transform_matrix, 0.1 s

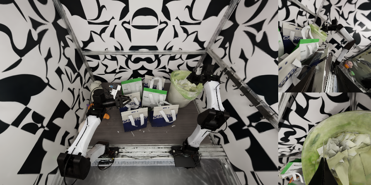R 495 -369 325, 75 16 -65, -31 -78 -54, 0. L 263 120 349, 28 -95 -10, -76 -29 58, 50. Camera -118 61 893, 63 -2 -78, -1 -100 1
right matrix: 0.591 -0.307 0.746 0.495 -0.605 -0.780 0.158 -0.369 0.533 -0.545 -0.647 0.325; gripper: 0.000
left matrix: 0.583 -0.761 0.284 0.263 0.091 -0.287 -0.954 0.120 0.807 0.582 -0.098 0.349; gripper: 0.050

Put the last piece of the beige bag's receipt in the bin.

right matrix: 0.607 -0.322 0.727 0.492 -0.581 -0.804 0.129 -0.376 0.543 -0.501 -0.674 0.319
left matrix: 0.579 -0.751 0.317 0.271 0.105 -0.317 -0.943 0.123 0.809 0.579 -0.105 0.347
